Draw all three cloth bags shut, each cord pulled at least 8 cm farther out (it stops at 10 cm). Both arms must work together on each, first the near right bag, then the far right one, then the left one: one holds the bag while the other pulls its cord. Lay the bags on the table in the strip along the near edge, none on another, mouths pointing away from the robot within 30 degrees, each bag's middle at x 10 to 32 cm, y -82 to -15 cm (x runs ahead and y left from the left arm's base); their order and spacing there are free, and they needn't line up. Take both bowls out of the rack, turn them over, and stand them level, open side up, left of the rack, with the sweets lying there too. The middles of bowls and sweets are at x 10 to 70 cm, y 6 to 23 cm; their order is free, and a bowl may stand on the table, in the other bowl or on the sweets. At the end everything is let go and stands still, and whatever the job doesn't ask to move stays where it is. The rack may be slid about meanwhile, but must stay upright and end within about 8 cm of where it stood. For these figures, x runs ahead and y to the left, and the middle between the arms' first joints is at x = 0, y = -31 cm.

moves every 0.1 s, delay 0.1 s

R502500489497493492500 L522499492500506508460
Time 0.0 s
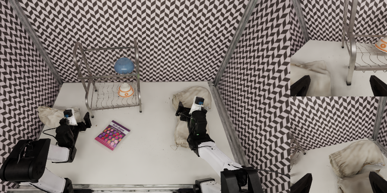C551 R557674377505521598598517491095 L407693376495514599600495506095

R505499477493487483500 L543499483500512516460
R507499467491481476500 L560497476500518523474
R504502463489477473500 L562494474501519527494
R500512462485475471500 L559494475501517529500
R497517461482473470500 L558499474500516530500
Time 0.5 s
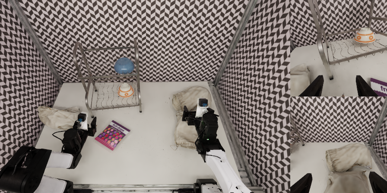C551 R562670368497525597600496504095 L427692369513515598598515485051

R496513461483472470500 L557504474499516531500
R496506461485471470500 L554506474499515532500
R496506459485471470500 L554505476499515532500
R496508458484471471500 L556500478501515532500
R496508456484471471500 L556496480502515531500
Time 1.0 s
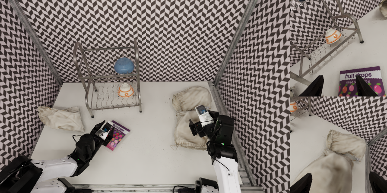C551 R566672355486545588587464533095 L454692357534523591578546459051

R496508455485470472500 L556497479502515531500
R496507454485470472500 L555499479501515531500
R496507454485470473500 L556503478501515531500
R493507465488477481500 L555506478501516532500
R491507476492484490500 L555507476502517532500
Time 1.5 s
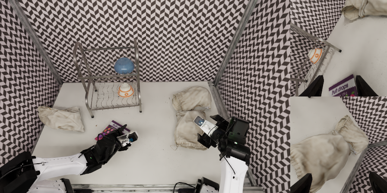C551 R569670342483564575556444561095 L481690347547535581545569444051

R490508485494490497500 L551509476505517529500
R493504491497494500500 L548512474508518527500
R494501495498497501500 L544517473512520524500
R495499497499498502500 L543517473516521521500
R496498498 L545513473518523517500
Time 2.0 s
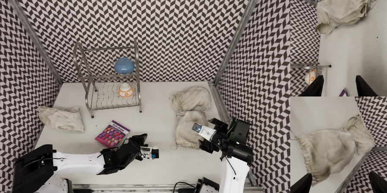C551 R567673337481570569545444569095 L502696336553548570502582442051

R497497499 L549507473520524514500
R498498500 L553501474521525511500
L556500473521526510500
L541495482515518505500
L526491490510511501500
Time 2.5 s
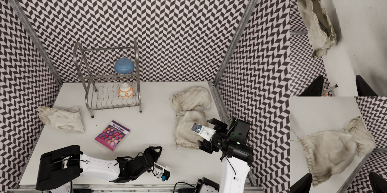C551 R566672337479570568545445570095 L518705324562548562467587464051

L513487497505505498500
L510488499503503497500
L510489499502503497500
L510489499501502496500
L509491499501502496500
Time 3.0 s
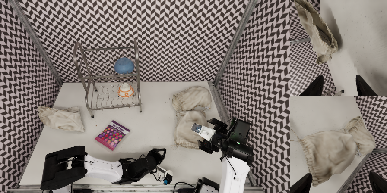C551 R566672337479570568545445570095 L521705323565546560463589472051

L506494499
L502499499
hold
L500502499
L500502499
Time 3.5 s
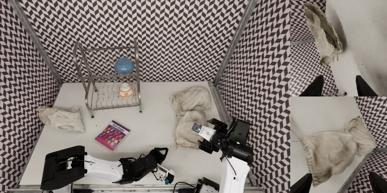C551 R566672337479570568546445570095 L523702323567544560466590473051

L499502499
L499502500
L499502500
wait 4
L509503508500499501495
L518506515500499501495
L524507520
L521507520
L512505516
L510505512
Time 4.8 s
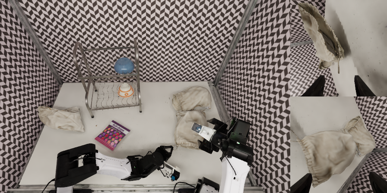C551 R566672337479570569546445570095 L531705327567544560466590473046

L509505511
L509505511
L505504509
L504503508
L505502508
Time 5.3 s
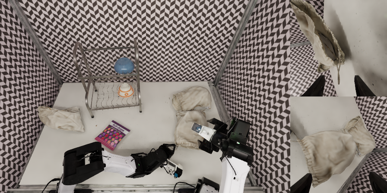C551 R566672337479570569546445570095 L534707330567544560465590472046

L506502509
L506503509
L505503509
L504502507500500500460
L502501506500500500460
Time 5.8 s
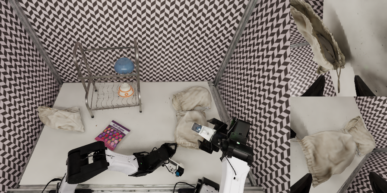C551 R566672337479570569546445570095 L536709332567544560465590472046

L500500505500500500475
L500499505
L500499505
L500499505
L500499504
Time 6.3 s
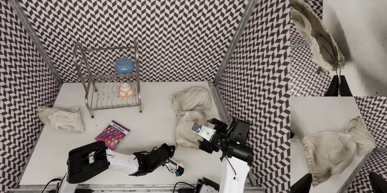C551 R566672337479570569546445570095 L537709332567545559465589472002

L501499503
hold
hold
hold
hold
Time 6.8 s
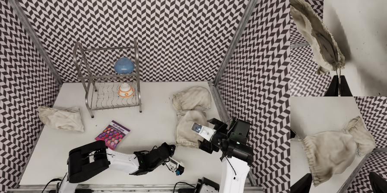C551 R566672337479570569546445570095 L537709333567544559465590472002

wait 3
L490503505500506500499
L481506510500511500499
L472508513500516500499
L468504512500519500499
R499507497501496497500 L469497509500521499499
R497515494502492493500 L473492504500523498499
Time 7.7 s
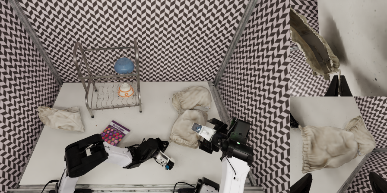C551 R567672337479570568545445570095 L528713341573546551461589476002

R495521491503488491500 L474492500499524498499
R495521491505486489500 L474493498499525498499
R495518492506486488500 L483494492499519499499
R493518493506485488500 L492495486499514499499
R493516494506485489500 L498496481498510500499
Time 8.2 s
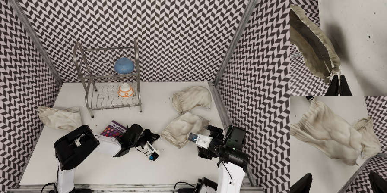C551 R565682333478571567530440574095 L518712349582544536459590484002

R494514495505486491500 L499497481498507500499
R494511496505487492500 L498498484498505500499
R495506498504491495500 L497498486497504500499
R495504498504492496500 L497498489498503500499
R496504499504493497500 L498499494
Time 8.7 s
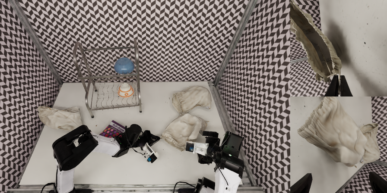C551 R564688331478571567514434574095 L518711345585544530458590487002

R495506498503492497500 L499500497
R495506497503493497500
R495505497503493497500
R495504498503494497500
R496502499502495499500
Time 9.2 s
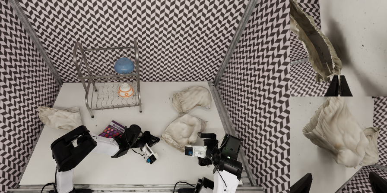C551 R563691330477571567506432573095 L518711344585544529458590487002

R496500500502496500500
R496499500502497500500
R497499500
R497499500
R497499500
